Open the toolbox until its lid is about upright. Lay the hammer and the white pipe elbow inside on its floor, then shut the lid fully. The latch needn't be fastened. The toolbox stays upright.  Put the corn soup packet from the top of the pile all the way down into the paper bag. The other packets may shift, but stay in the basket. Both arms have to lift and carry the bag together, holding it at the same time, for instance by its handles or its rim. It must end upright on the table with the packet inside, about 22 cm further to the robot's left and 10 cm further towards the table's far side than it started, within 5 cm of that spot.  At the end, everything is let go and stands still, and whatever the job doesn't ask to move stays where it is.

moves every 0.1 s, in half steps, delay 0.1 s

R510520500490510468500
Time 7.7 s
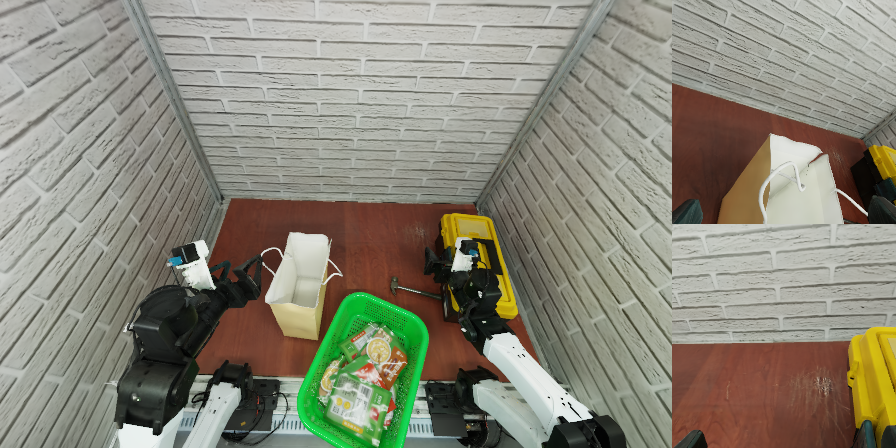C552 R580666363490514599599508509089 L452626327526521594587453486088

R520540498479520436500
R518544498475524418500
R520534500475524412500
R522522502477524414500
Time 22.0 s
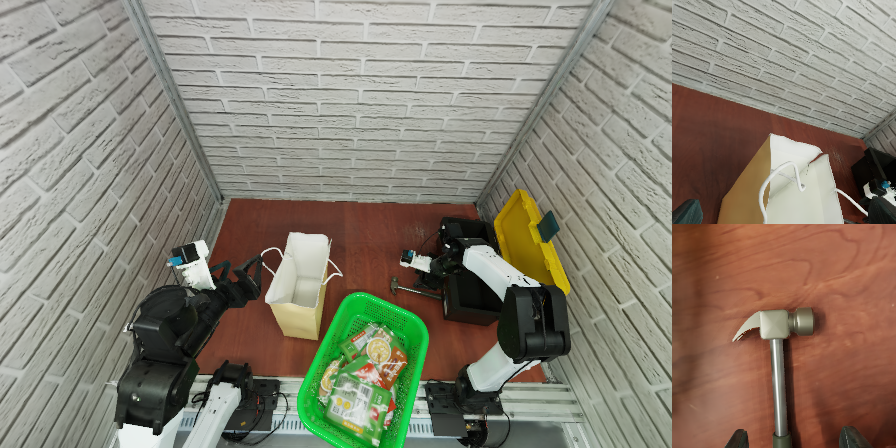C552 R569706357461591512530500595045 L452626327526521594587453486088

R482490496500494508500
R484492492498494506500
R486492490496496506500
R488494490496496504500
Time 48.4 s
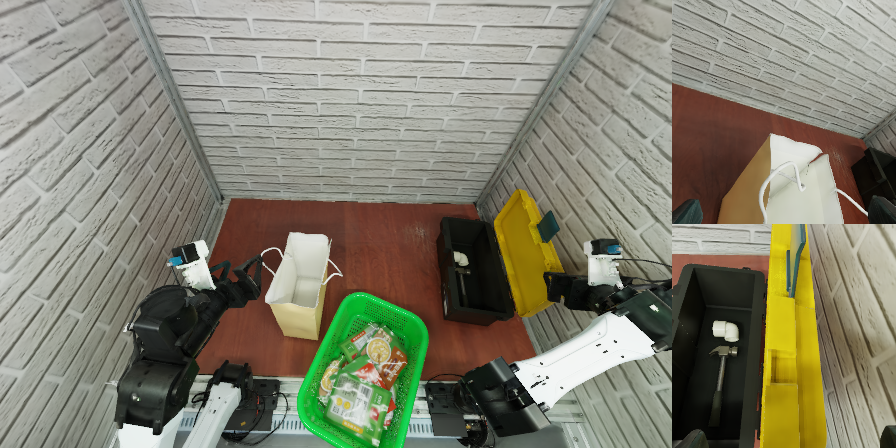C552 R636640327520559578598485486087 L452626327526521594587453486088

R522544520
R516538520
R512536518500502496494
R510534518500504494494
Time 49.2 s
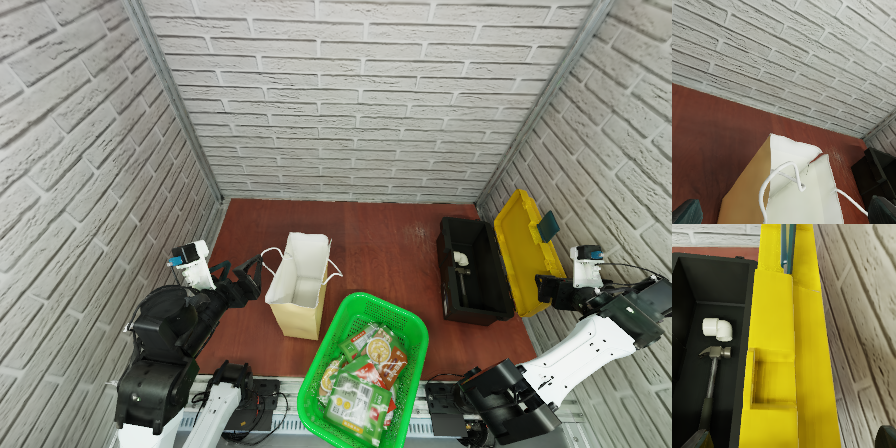C552 R639652332520559578598486486081 L452626327526521594587453486088

R480506504500508476500
R482502502502508474500
R480508504502510468500
R474514506502512464500
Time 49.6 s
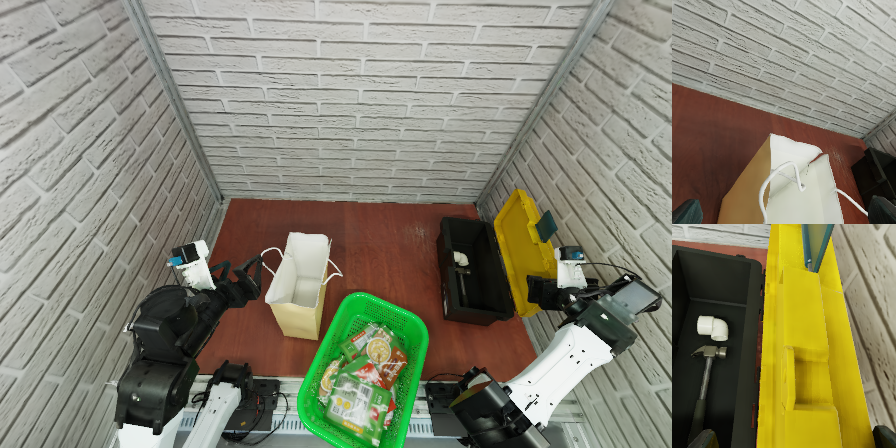C552 R634653332527556578596474485077 L452626327526521594587453486088

R464520506500510462500
R464524504500510464500
R472532502498512464500
R476534500498516464500
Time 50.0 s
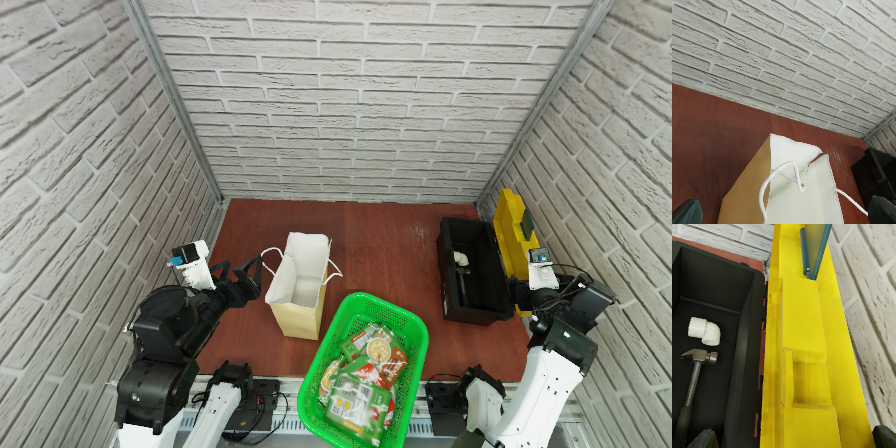C552 R624653334536546581588454487077 L452626327526521594587453486088

R480534498500518462500
R482536496500518462500
R486534496500520460500
R488528496502520458500
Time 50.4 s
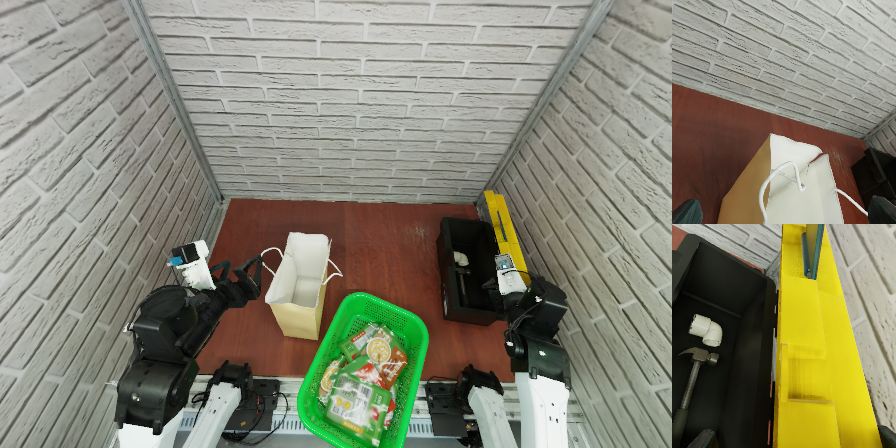C552 R615659336540539583578438491077 L452626327526521594587453486088

R488526498506518456500
R488524498508518452500
R482522498510518452500
R478518498512516454500
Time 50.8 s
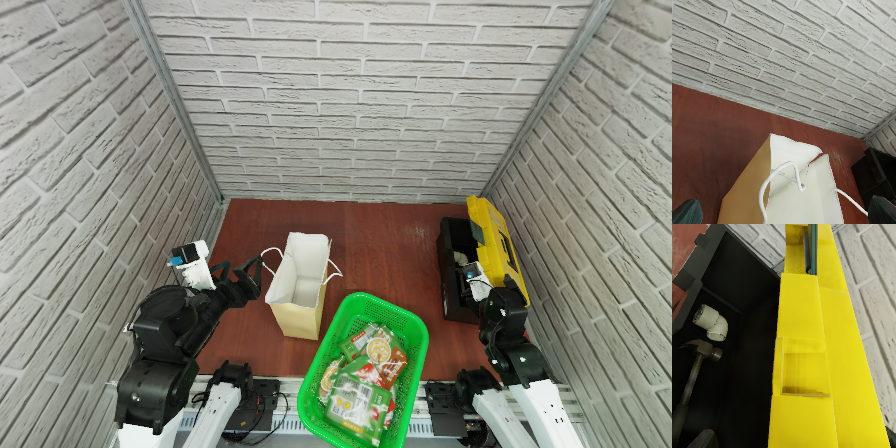C552 R606667337544532584564423496077 L452626327526521594587453486088

R474518496514516458500
R472520496512516460500
R468516494510518466500
R468508490510518474500
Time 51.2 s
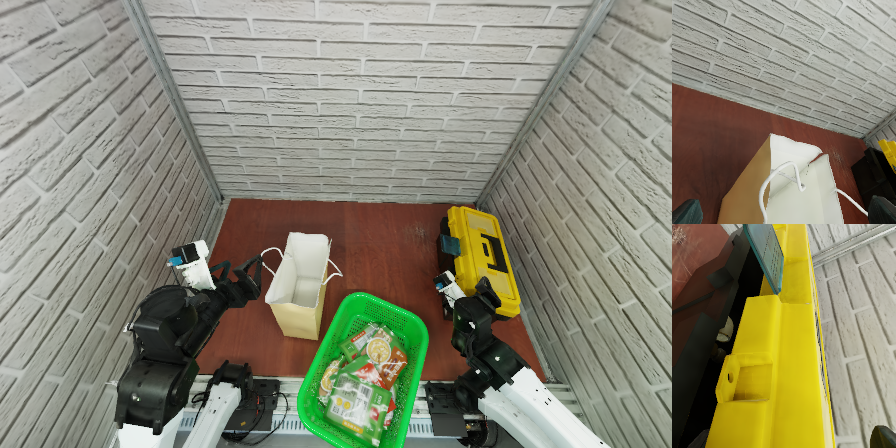C552 R597675338546522586545411499077 L452626327526521594587453486088

R470500484512520482500
R472500478512522486500
R458480488512516494500
R440458501512508498500
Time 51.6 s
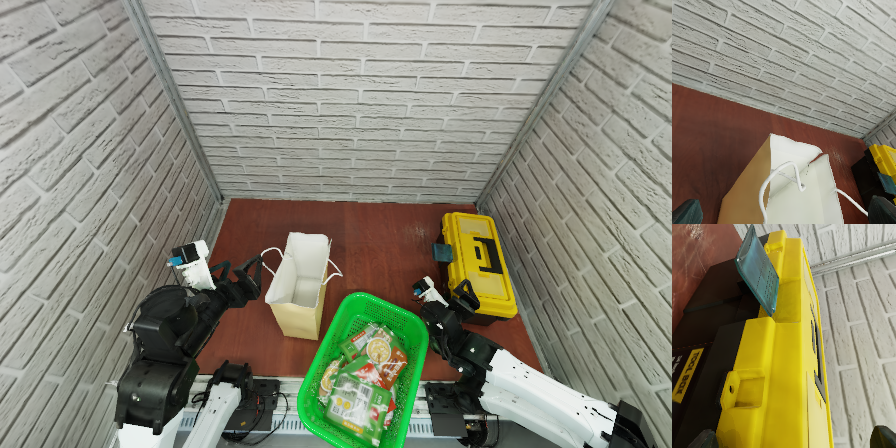C552 R587679338549519585533406502077 L452626327526521594587453486088

R464460498514506502500
R494472492516508502500
R518486486512510498500
R516488490510508494500
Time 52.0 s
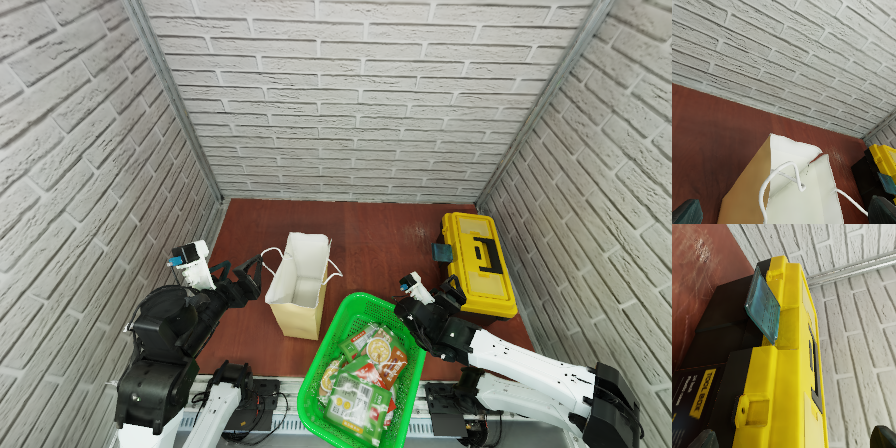C552 R580675339549519585535406501077 L452626327526521594587453486088

R512488492510506494500
R510486492510506494500
R508488494510506496500
R508492494506504496500
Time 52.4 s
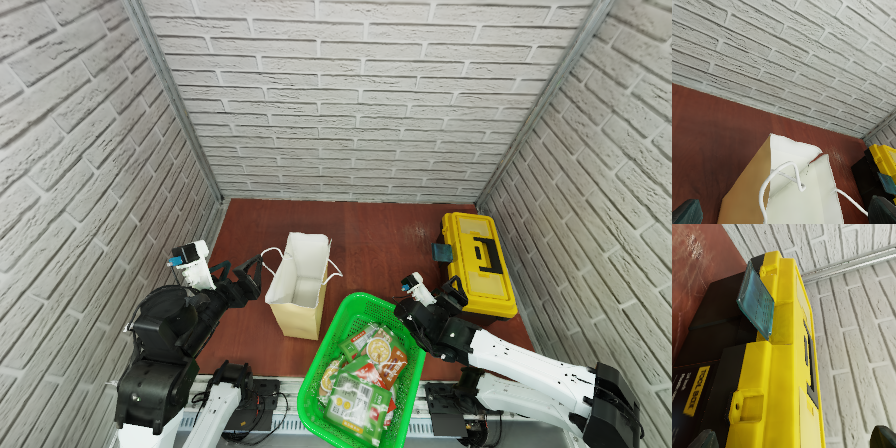C552 R581674338551517585534406499077 L452626327526521594587453486088

R504496498
hold
hold
hold
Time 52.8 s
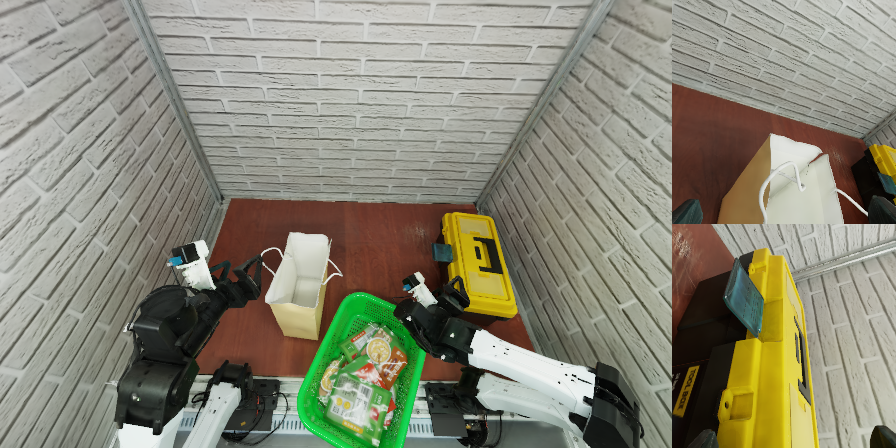C552 R581673338552514584533406495077 L452626327526521594587453486088

hold
R500504500
hold
R500504500
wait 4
L514538480474508508500
L528574460448516516500
L548588446434526523500
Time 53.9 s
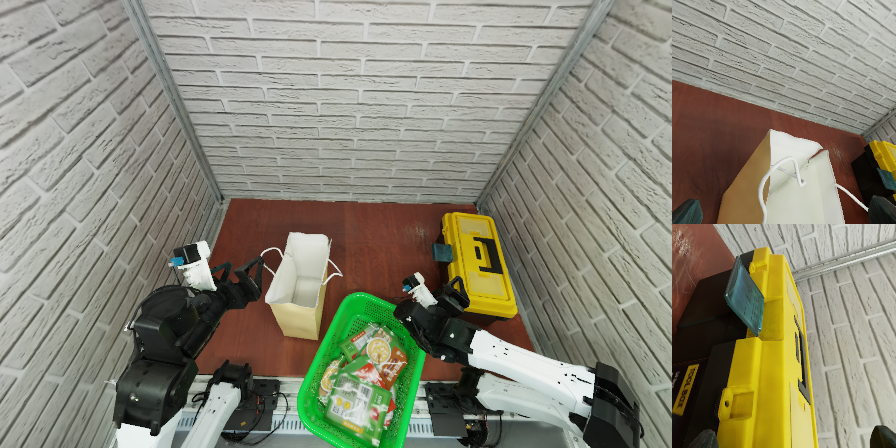C552 R582674338552514584532405496077 L454628325530525592587453484088

L545594444430524527500
L545602440432520533500
L547602434436518535500
L561602417440518537500
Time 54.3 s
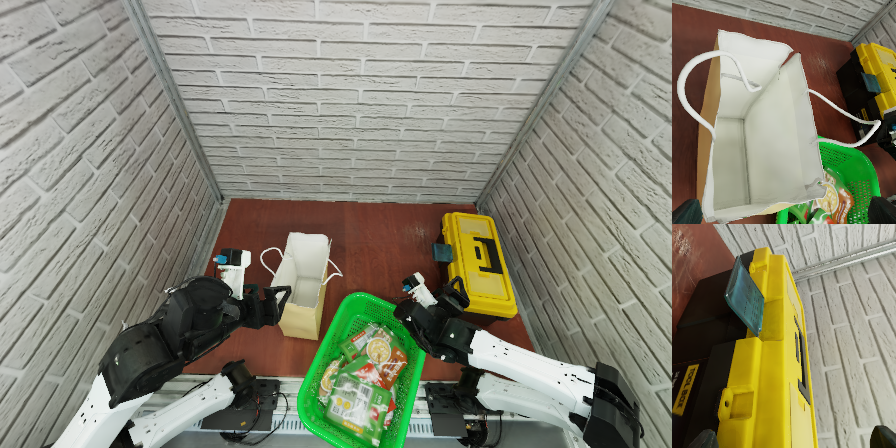C552 R581673338552514584532405496077 L470639314549556567586457473088

L569602409442518537500
L577602401448516534500
L583602399452514532500
L581610395456514530500
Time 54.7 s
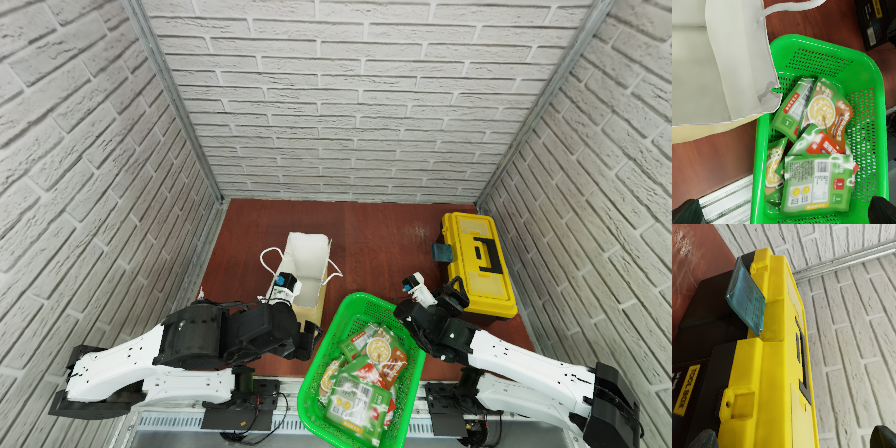C552 R581674338552514584532405496077 L486654298546581537587466465088

L581622393456516532500
L579632399456516530500
L579634403456518528500
L575638417458518522500
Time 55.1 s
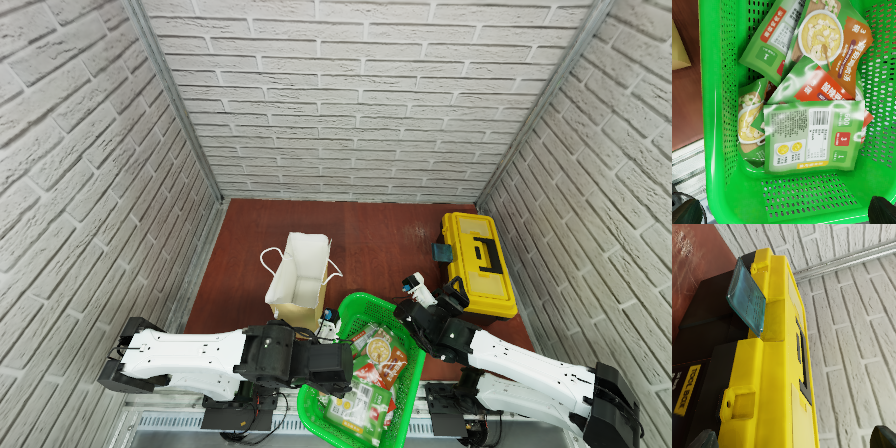C552 R581674338552514584532405496077 L500674283532594514589476461088

L577642427460518516500
L532642456474510518500
L490638478486504522500
L476588492494502516500
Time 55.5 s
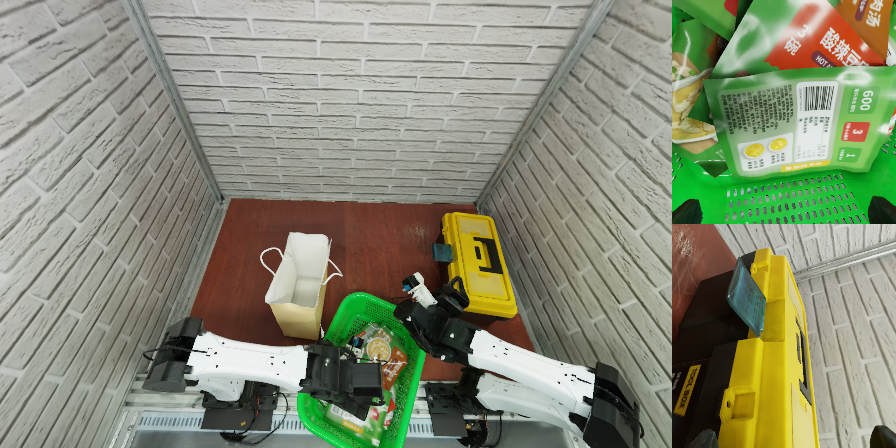C552 R581674338552514584532405496077 L509698274520598497589481459088

L482544496498500508500
L494512498
L490508500
L482508500500500508500
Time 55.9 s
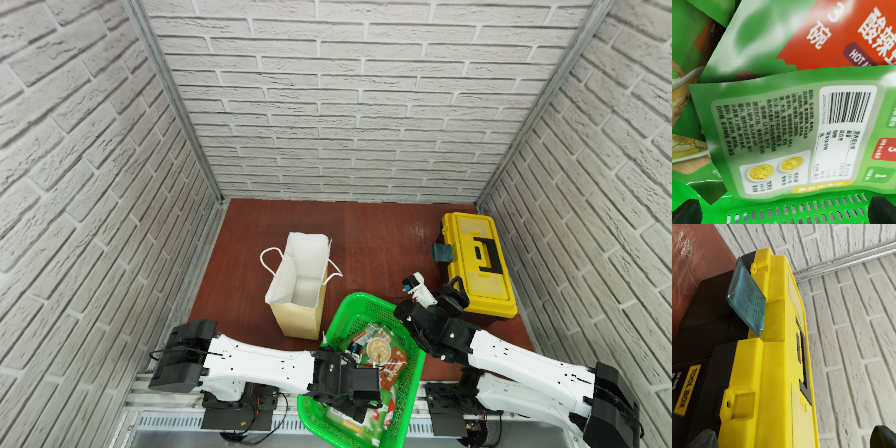C552 R581674338552514584532405496077 L508705273518598495589481459088

L478510500500500510500
L478508500500500510500
L480508500500500510500
L486504500498500506500
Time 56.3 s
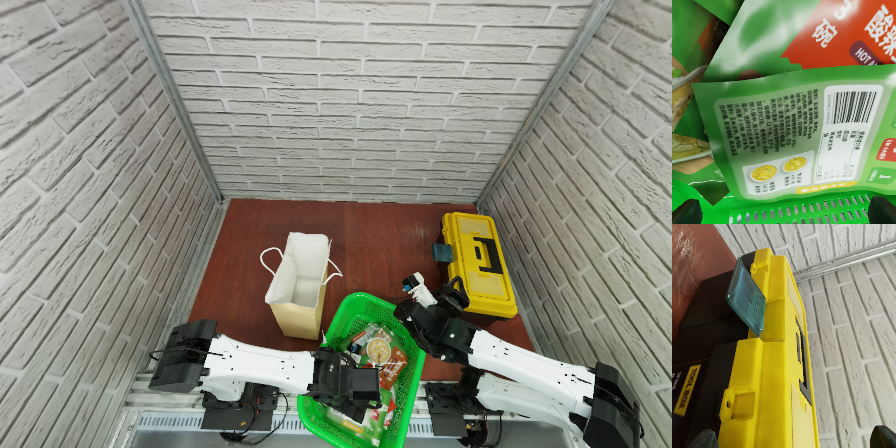C552 R581674338552514584532405496077 L507706273517598495590483459088

L492502500
L496502500
hold
hold
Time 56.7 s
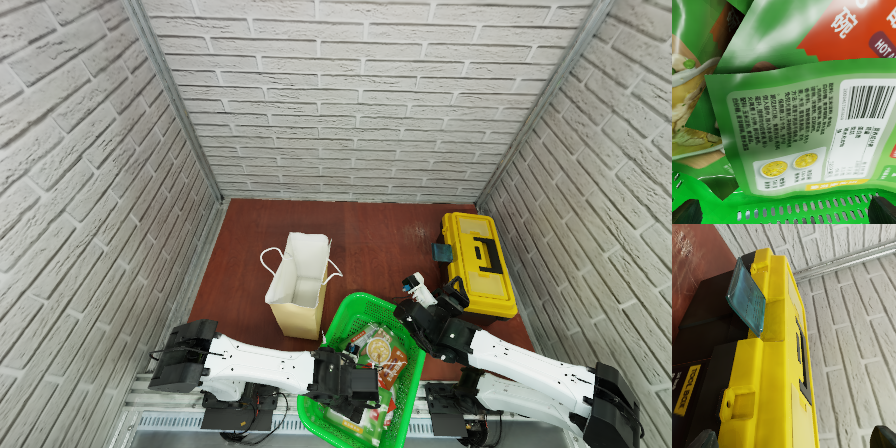C552 R581674338552514584532405496077 L506706273514599495590485459088

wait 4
L504518500508494498500
L508536500514488494500
L510546500514490494500
L516544498510494494500
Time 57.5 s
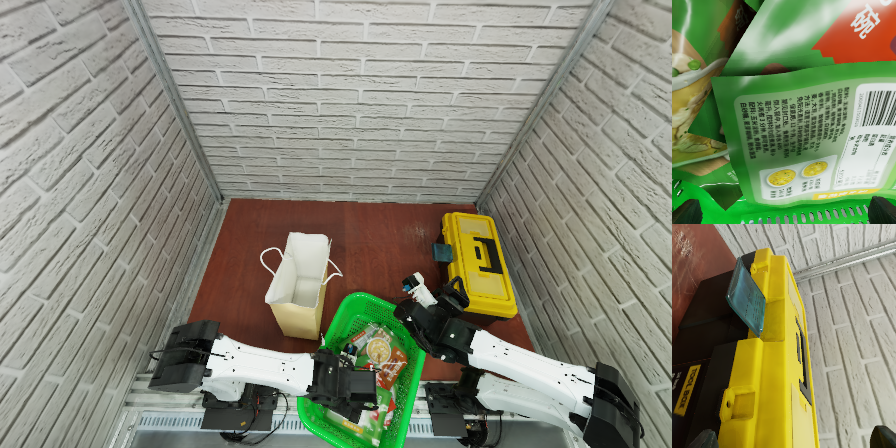C552 R581674338552514584532405496077 L505710273514599497591486460088

L524532500504494488500
L526524500500494482500
L526514498496496478500
L526506496496496478500
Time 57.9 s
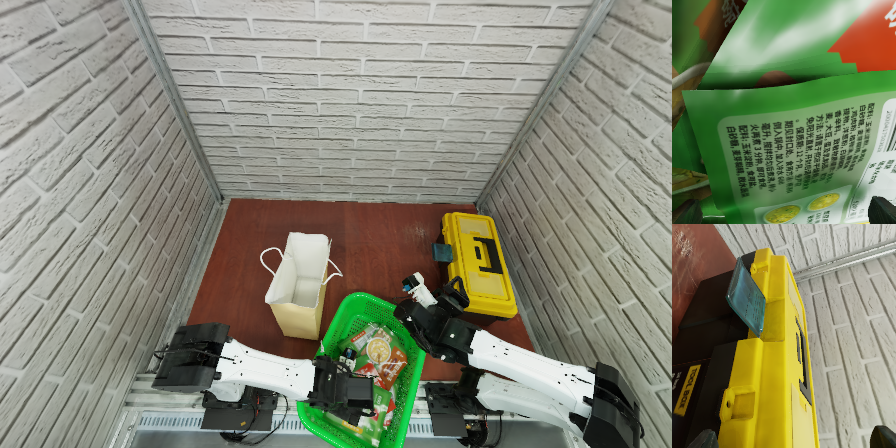C552 R581674338552514584532405496077 L506716272517598498590483461088

L524496492494498476500
L524494492492498476500
L522488494492496478500
L524484496492496478500
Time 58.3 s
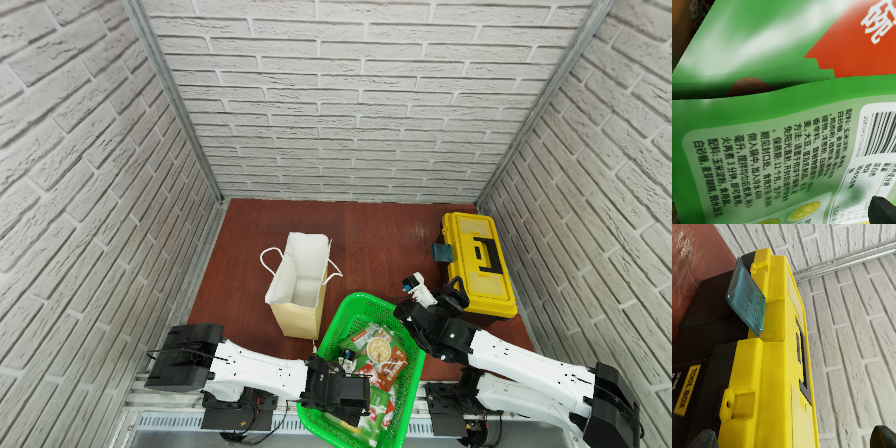C552 R581674338552514584532405496077 L507716272527596496588474461088

L524486498494496482500
L522488498496496486500
L520490498498496490500
L516490498498498492500
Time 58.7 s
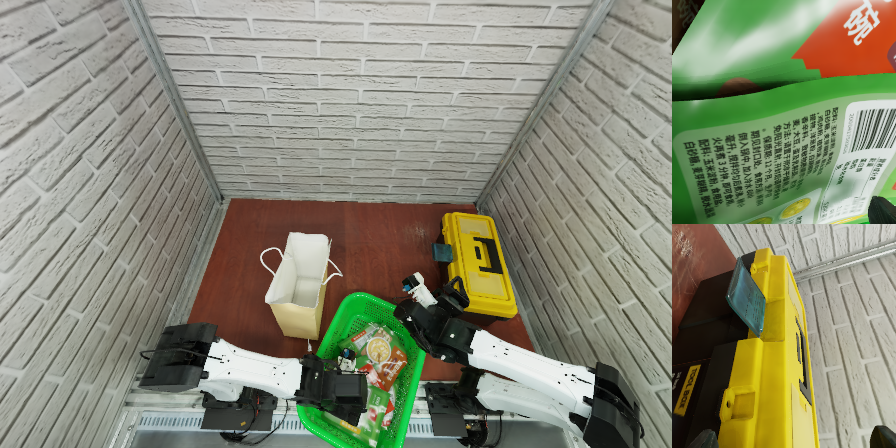C552 R581674338552514584532405496077 L508716271531595493587468462088

L514492498498498492500
L514492498498498492500
L512492500498498494500
L510492500500498494500
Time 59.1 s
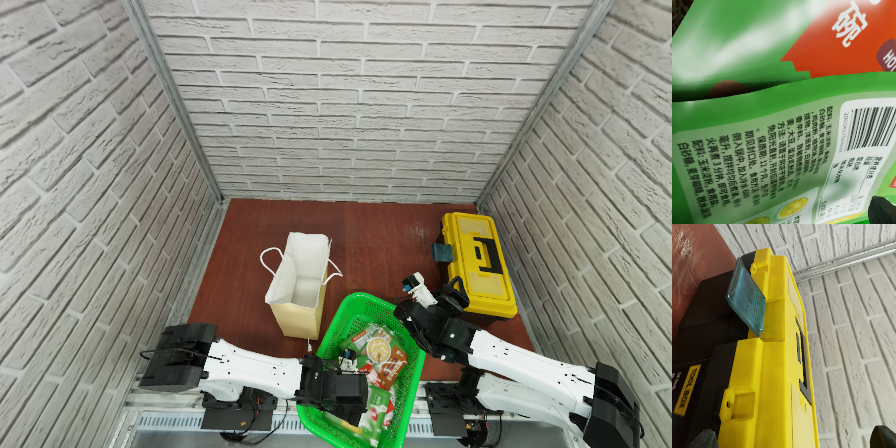C552 R581674338552514584532405496077 L509715271533594493587467462088

L508494500
L506496500
hold
hold
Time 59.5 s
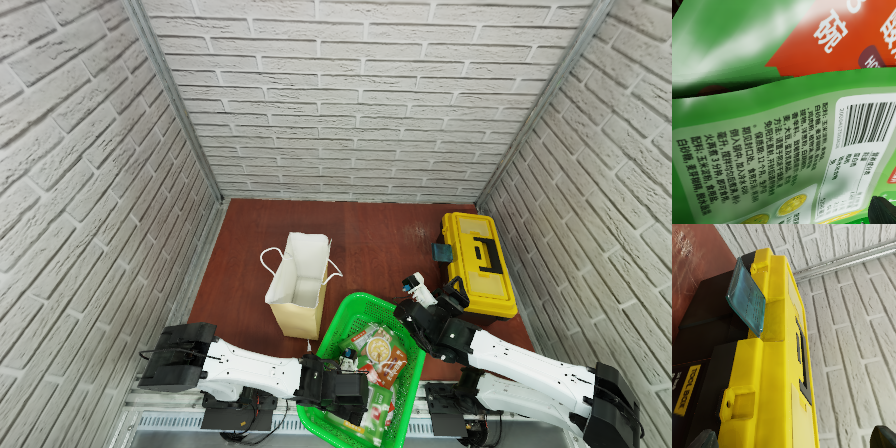C552 R581674338552514584532405496077 L510715271535593493586465463088

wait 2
L502488500
L506478500500498502500
L506464500504496498500
L508454500506496492500
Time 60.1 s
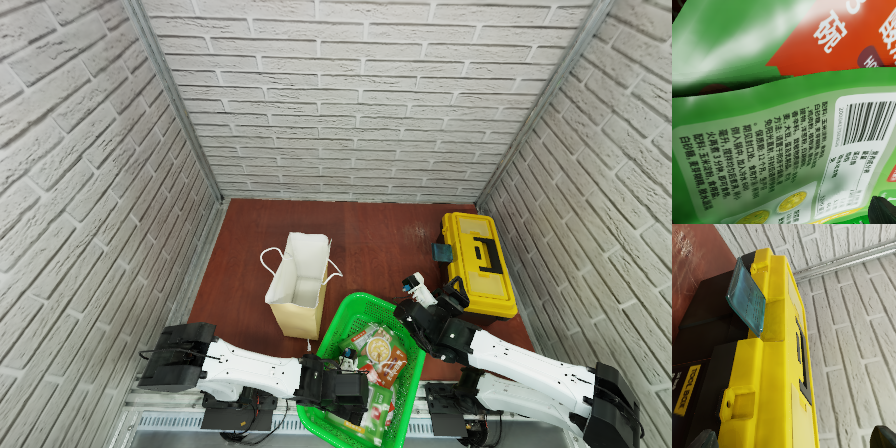C552 R581674338552514584532405496077 L510714271535593493587465464088

L508444498510494484500
L510436496512494476500
L518428494516494470500
L522424494516494464500
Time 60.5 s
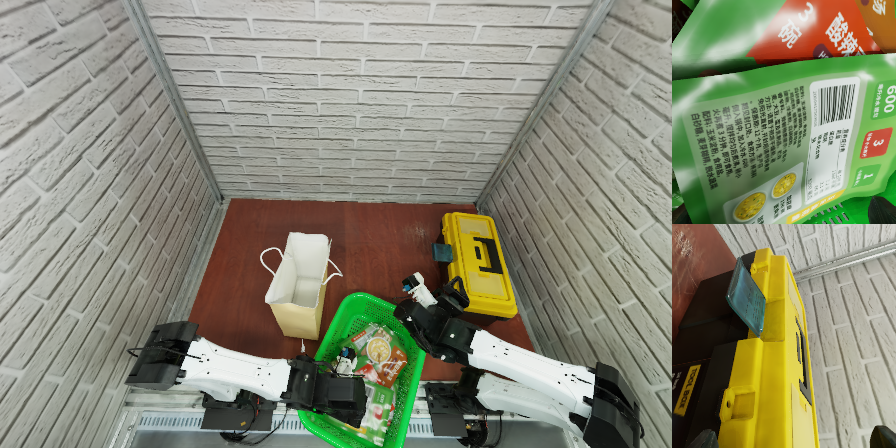C552 R581674338552514584532405496077 L511706270543590497584459464088

L522426494518494462500
L522426494518494460500
L516438500522494462500
L508452506524494464500
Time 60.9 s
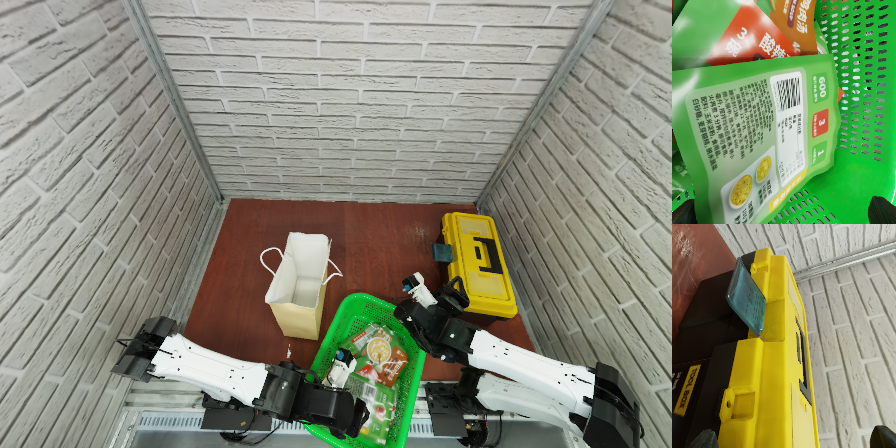C552 R581674338552514584532405496077 L512695268559581504575447460088

L504464512520494476462
L506468512514494484462
L510476510508494490460
L510484506506496494460
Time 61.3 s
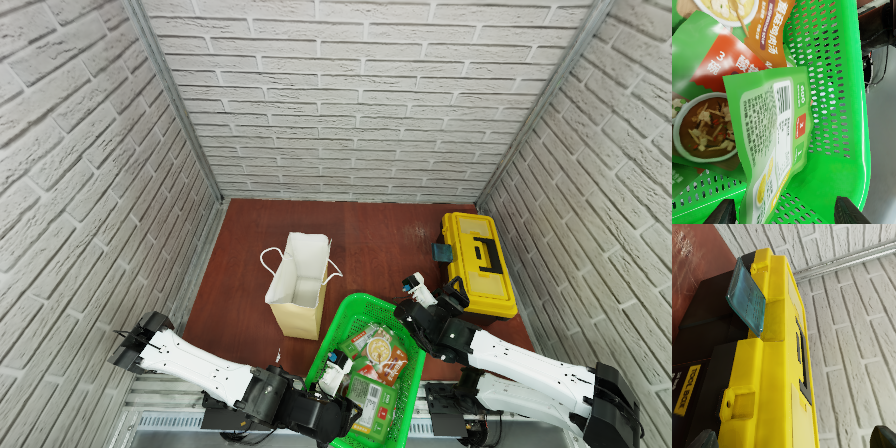C552 R581674338552514584532405496077 L512690268568573511569442457047

L510486504504498494460
L510486502504500496478
L508486500502500496495
L508488500
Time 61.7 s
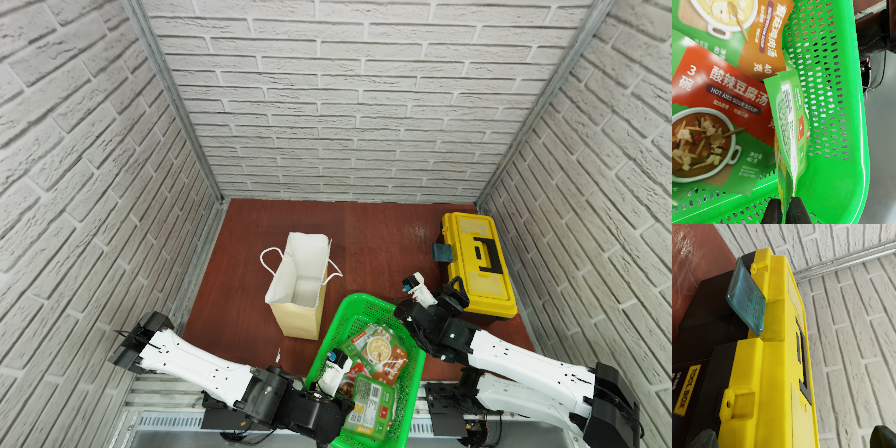C552 R581674338552514584532405496077 L512690269568572512569442457003

L508488500
L508488500
L504478500
L500472500
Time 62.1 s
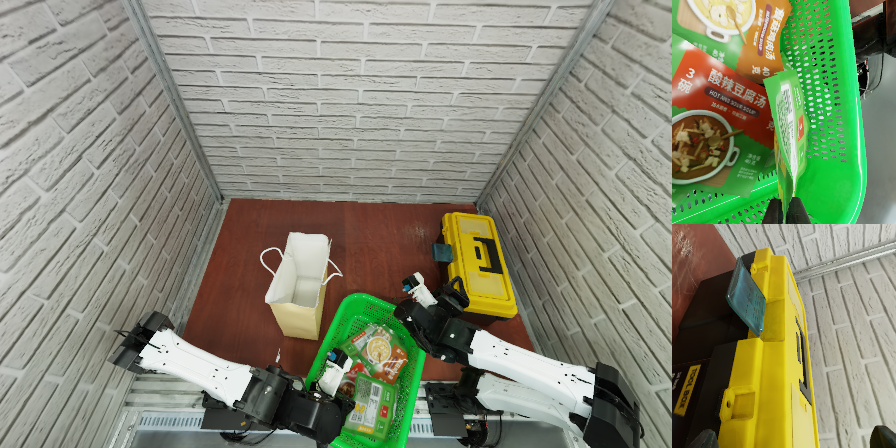C552 R581674338552514584532405496077 L513689269569571513569442457003

L490452498502500500498
L480440496
L474400502502502504498
L468372512502502506498
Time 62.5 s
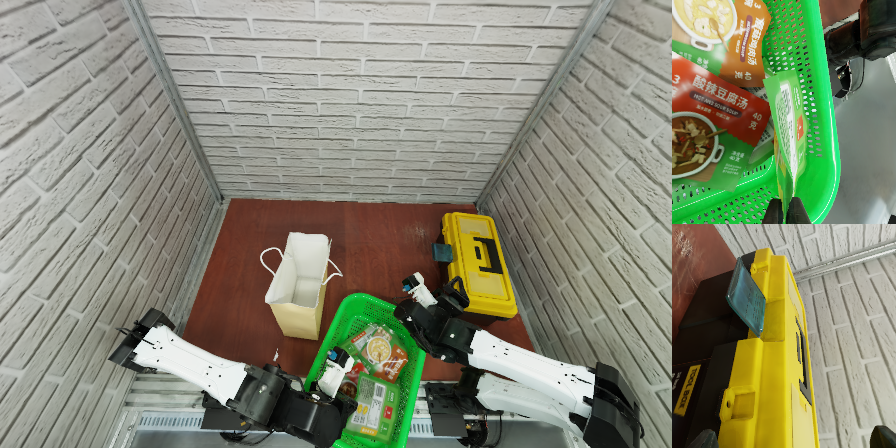C552 R581674338552514584532405496077 L513679268571570512566440455003

L452360534506506508498
L434372551510508510498
L415398569516510516498
L405406573516512516498
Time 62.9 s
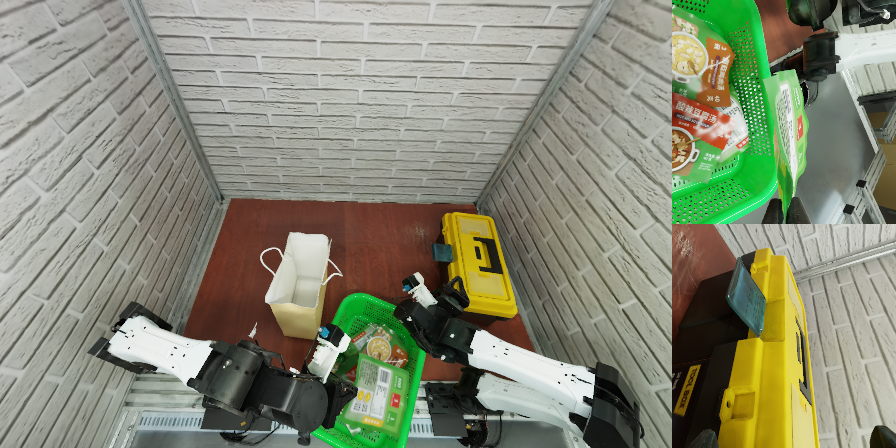C552 R581674338552514584532405496077 L510651273576564513562436455003

L407410577520508516498
L413410575522508514498
L427416581526502514498
L439420587528498514498
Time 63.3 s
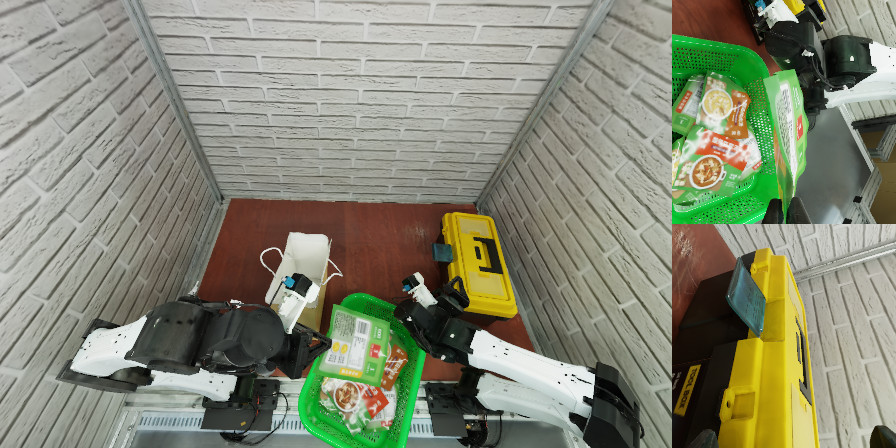C552 R581674338552514584532405496077 L497628289577560524563438453003

L459432596530494518498
L471436602530492518498
L475444612532490520498
L475448620532488522498
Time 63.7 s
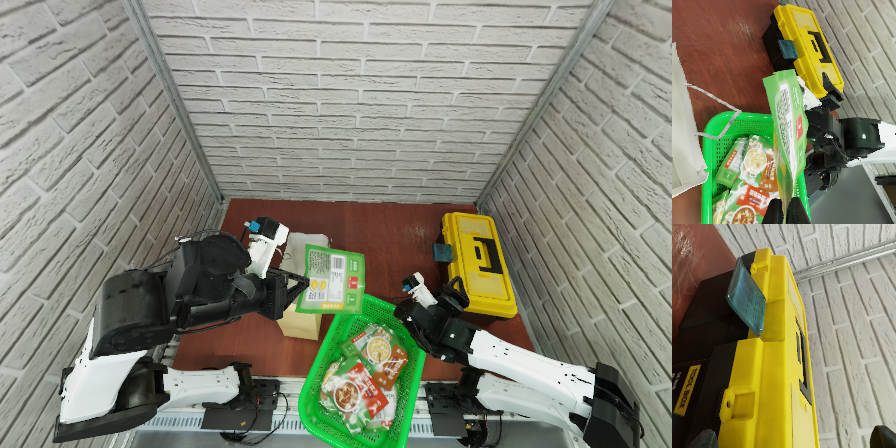C552 R581674338552514584532405496077 L487611310568555548573448456003

L461484622528484540498
L449516626523480556498
L451566608505480568498
L449590596493480570498
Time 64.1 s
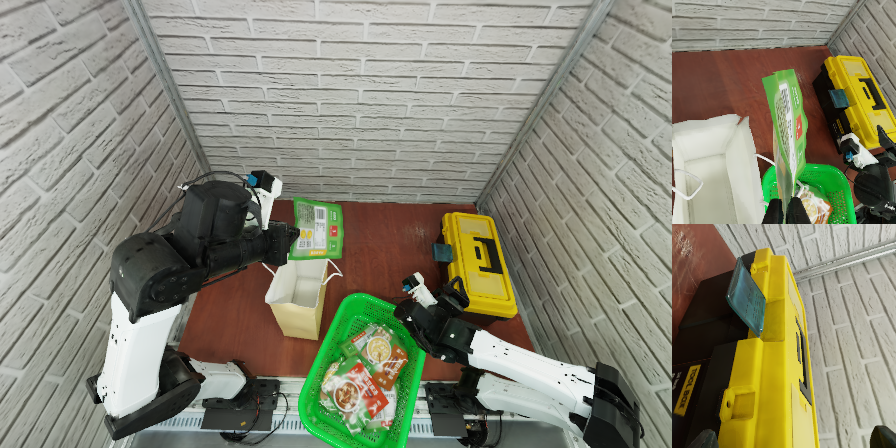C552 R581674338552514584532405496077 L481607333548558566588469463003

L464570554490488550498
L476540526494494530498
L486518506498500514498
L492510500498502508498
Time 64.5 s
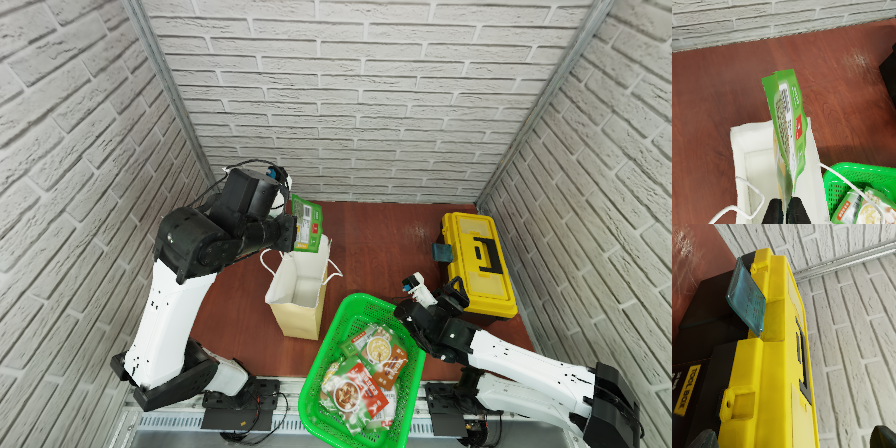C552 R581674338552514584532405496077 L476616343528569567595490471002

L496510498
L496510498
L496508498
L498508498
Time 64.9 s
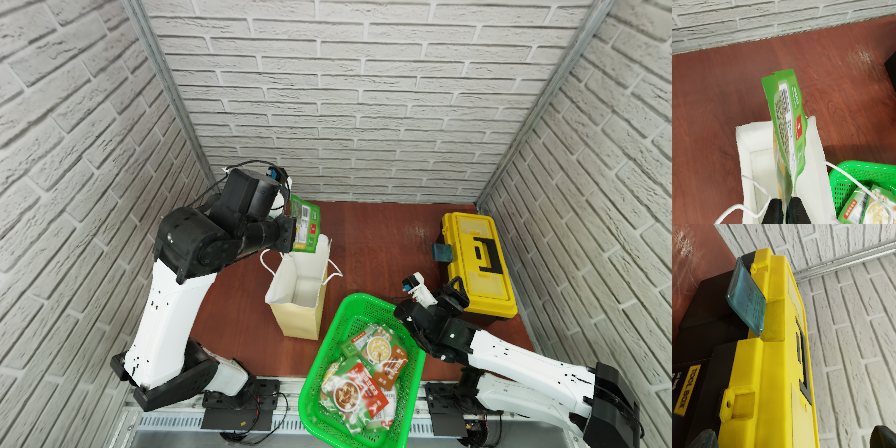C552 R581674338552514584532405496077 L476617343527569567595492470002

L500506498
hold
hold
L502498496
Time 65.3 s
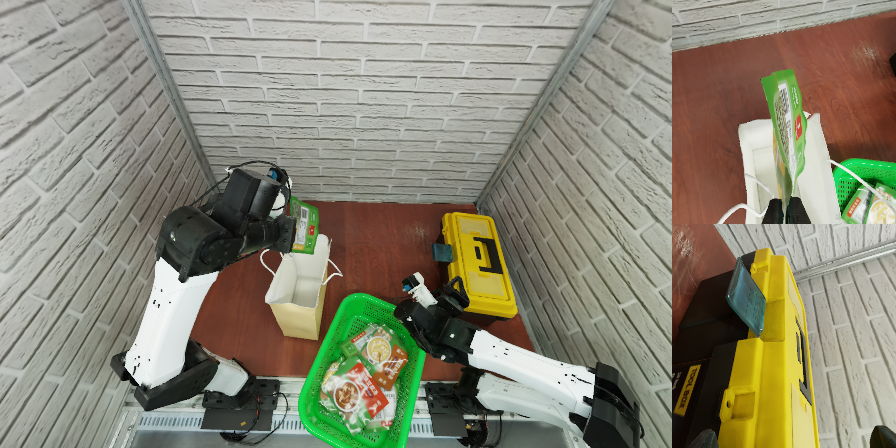C552 R581674338552514584532405496077 L475618343526571566595493470002

L502498496
hold
hold
hold
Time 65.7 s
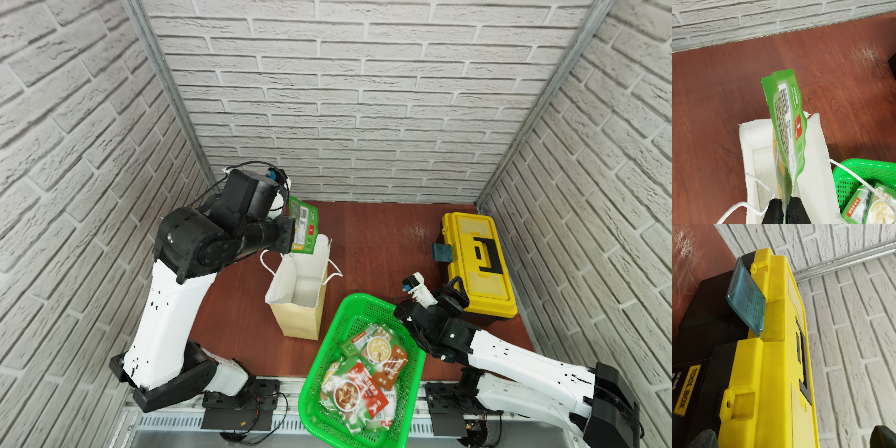C552 R581674338552514584532405496077 L475617343526570566595493470002

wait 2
L520536482488504500498
L536570464474508502498
L538598458468506506498
L532602464470502508498
L520606478472496510498
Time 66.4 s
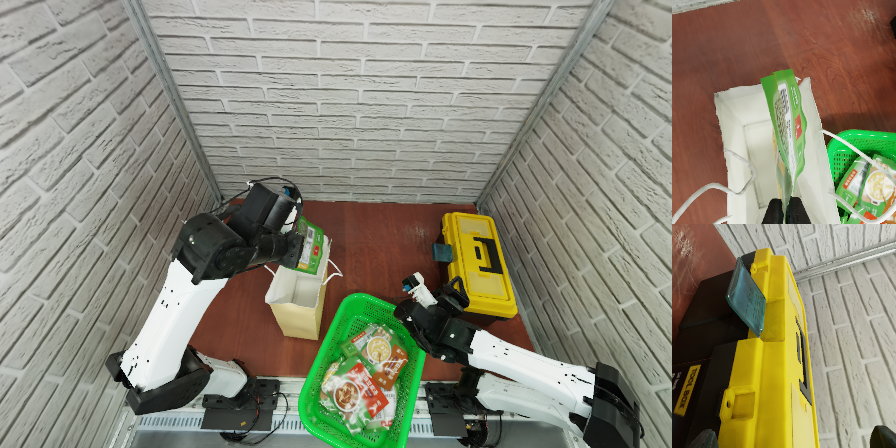C552 R581674338552514584532405496077 L479630337525580554594493466002

L518602490476494508498
L518604498480492506498
L522606502480492506498
L520608502482492502498
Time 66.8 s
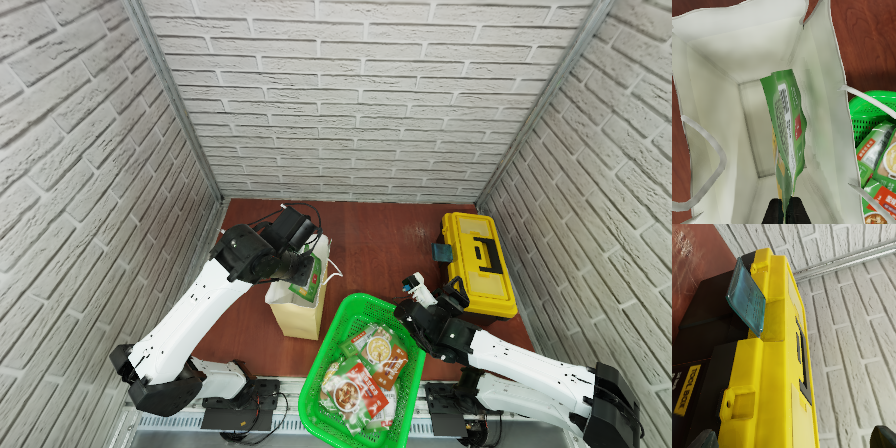C552 R581674338552514584532405496077 L480650334516590540595497469002

L516606504482490500498
L508610508480486496498
L504608514480482494498
L506602514480486490498
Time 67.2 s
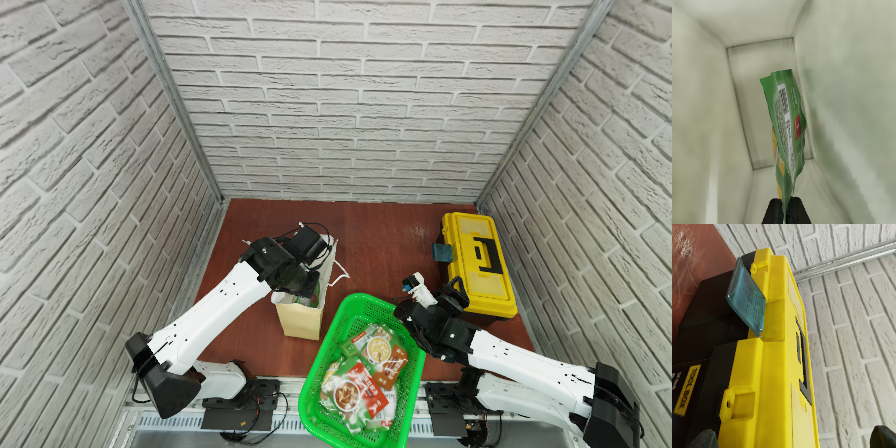C552 R581674338552514584532405496077 L480670332510596527596498472002

L512596512480492488498
L516574508484496490498
L514556508488498494498
L512530506494500496498
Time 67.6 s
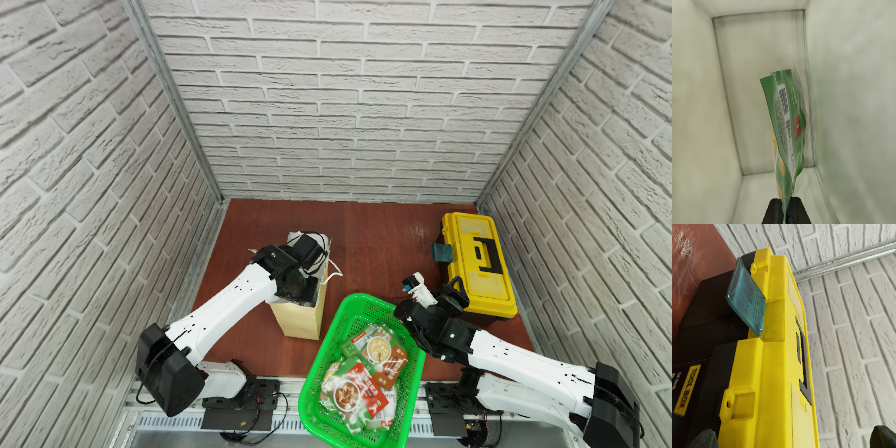C552 R581674338552514584532405496077 L480685333511598518597493478002

L508516504
L504510502
L502510500
L500510498
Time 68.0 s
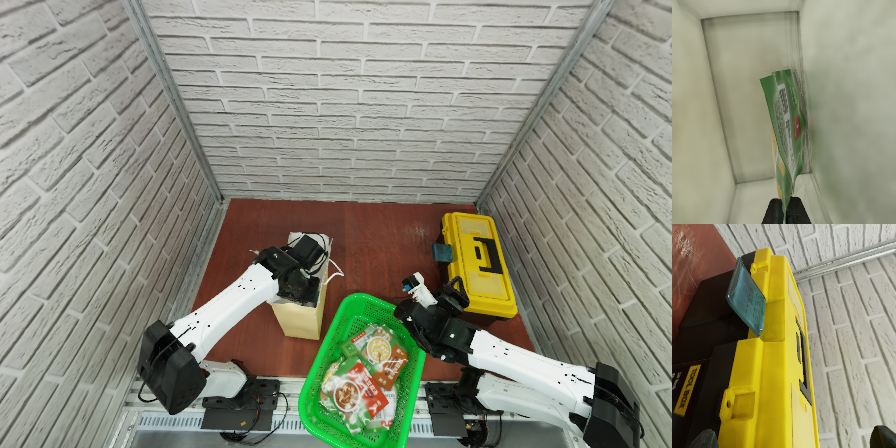C552 R581674338552514584532405496077 L481687334513597518597491479002

L500510498
L500508498
L500506498
L498504498
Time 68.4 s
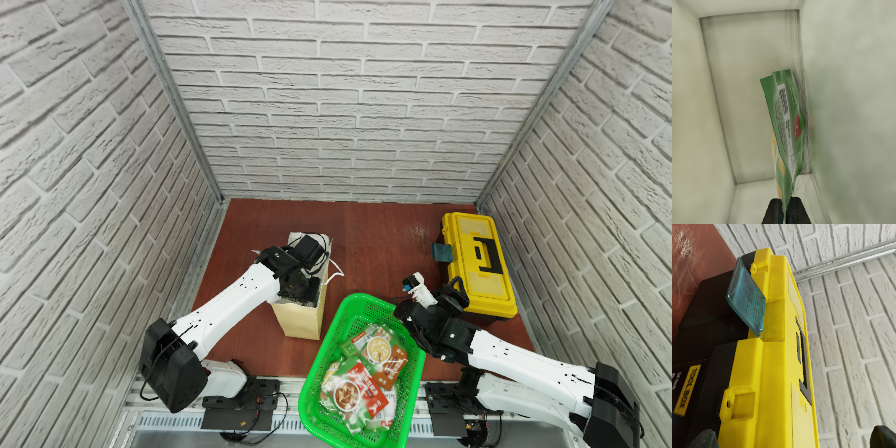C552 R581674338552514584532405496077 L481687334513598517597491479002

L498504498
L498504498
L498504496
L498504496
L498504496
L498504496
L498502498
L498502498
L498502496
L498502498498500502520
L498502496498500502520
L498500498500500502514
L500492502
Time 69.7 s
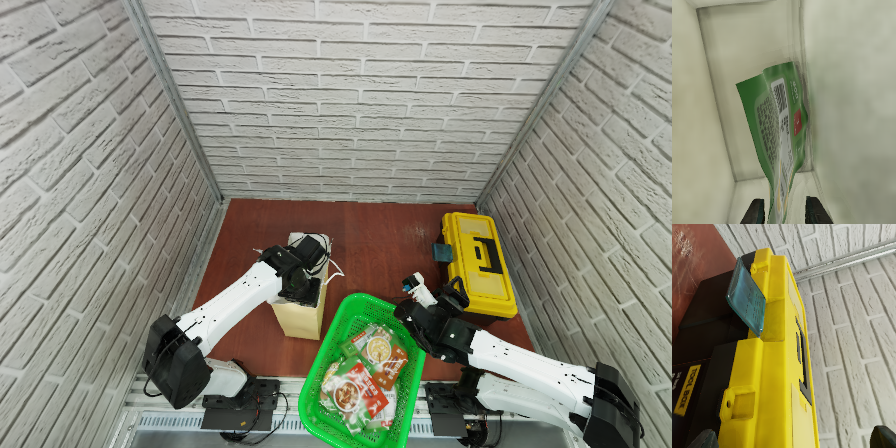C552 R581674338552514584532405496077 L481689334512598514597491479021

L500490502
L500490502
L494440504514498502500
L488390504526496506500
L494354504534502504500
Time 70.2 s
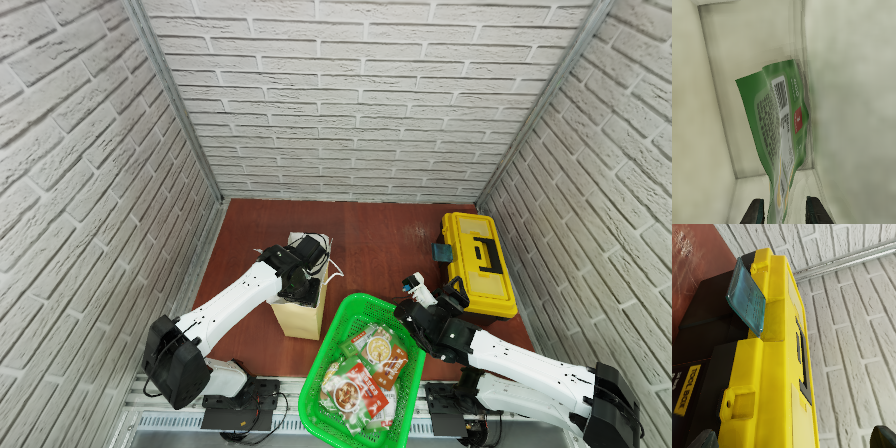C552 R581674338552514584532405496077 L480686333511598515597492479021

L502346500538510502500
R454480496498480516467 L496362494532510502500
R406462493496460530467 L490376496526508502500
R366440487494444544483 L486378498526506498500
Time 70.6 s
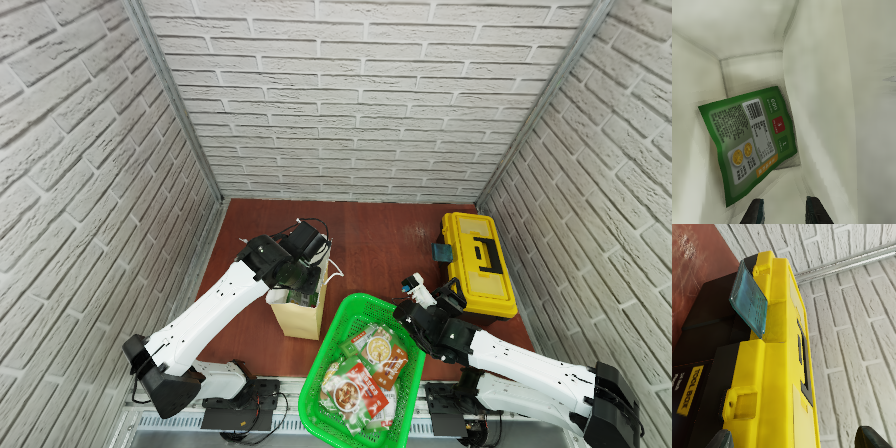C552 R578673338548516586534406498053 L483662334516593532596494472021

R356432481492440552500 L484376500526506494500
R354434473488440550500 L484378506528504492500
R350436465484438548500 L484378512530502490500
R346434459482438548500 L464438490528492492523
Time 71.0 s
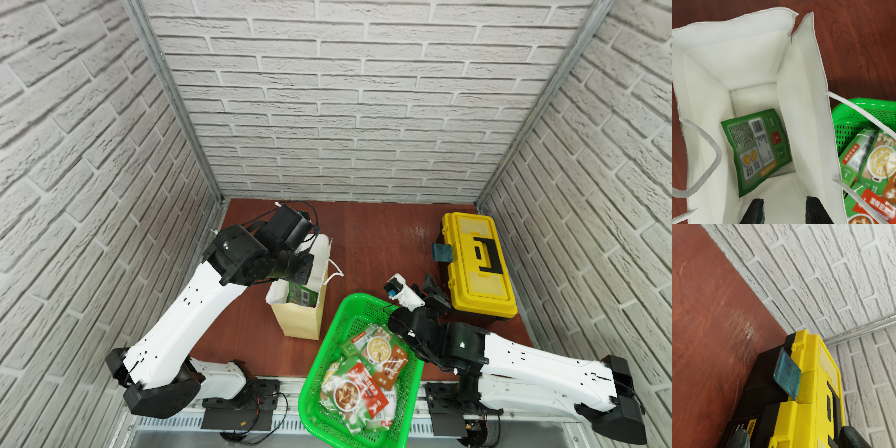C552 R556662334514525596555417514044 L481641333524586545594491468021

R342434455482440548500 L446496466524484494523
R338432449482440550500 L426540455526476496512
R334428445480438552500 L424532461536472488500
R339428443480442550500 L432536489540470484500
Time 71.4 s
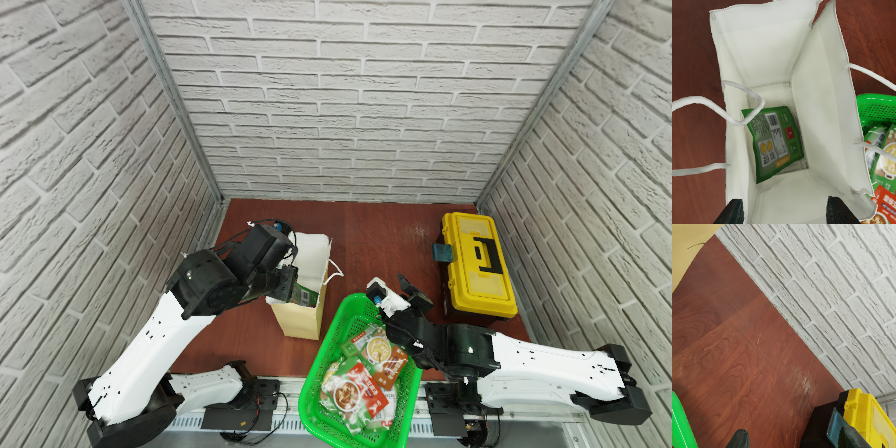C552 R534652328479532593564433537044 L471643325522582554595494471043

R345430443482444548500 L440546511540468486500
R390450457488460534500 L468526526530474488500
R432466471492474524500 L492498534524482490500
R464474482496484516500 L508472536520486490500
